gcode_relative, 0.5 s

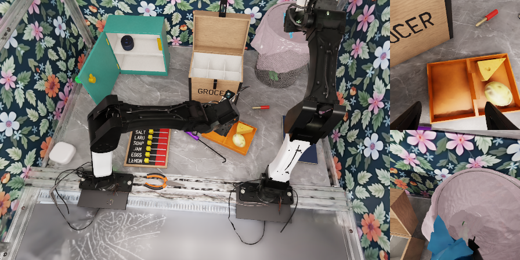R 511 -330 371, 82 7 -56, 12 -99 5, 24. L 240 -117 131, 56 -31 -77, -51 -86 -3, 72. Camera -197 -49 878, 46 3 -89, 7 -100 0

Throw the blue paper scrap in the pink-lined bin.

T1 G91 G1 X33.8 Y-24.0 Z-4.8 A2.1 B-2.9 C-6.3 S0.0
T2 G91 G1 X-27.2 Y-39.2 Z-9.0 A0.8 B2.3 C-4.2 S72.9
